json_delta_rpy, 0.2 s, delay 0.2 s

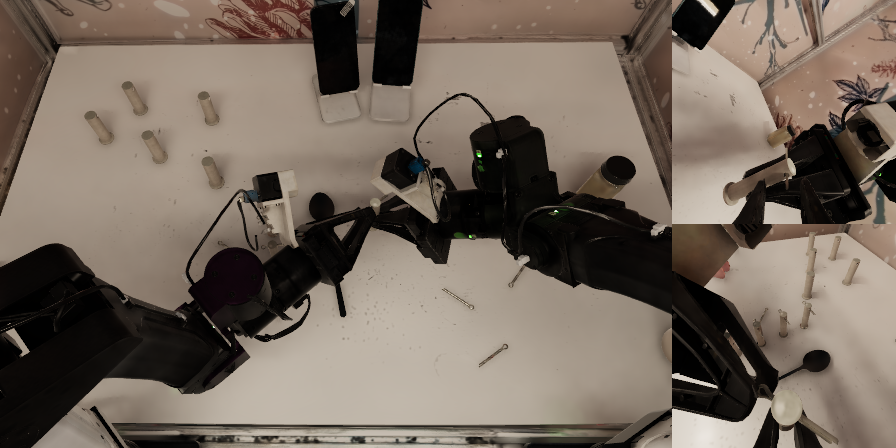R 297 -23 139, 23 82 -52, 96 -27 0, 13. L 283 4 167, 67 -75 0, -40 -35 85, 24. Camera 9 30 700, 44 1 -90, 1 -100 -1

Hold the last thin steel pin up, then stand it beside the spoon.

{"right": {"position": {"x": -3.7, "y": 5.4, "z": -1.0}, "rotation": {"roll": 1.8, "pitch": 0.9, "yaw": -1.1}, "grip": 0.00}, "left": {"position": {"x": 5.1, "y": 34.0, "z": 4.1}, "rotation": {"roll": 3.3, "pitch": 3.3, "yaw": 4.9}, "grip": 0.27}}
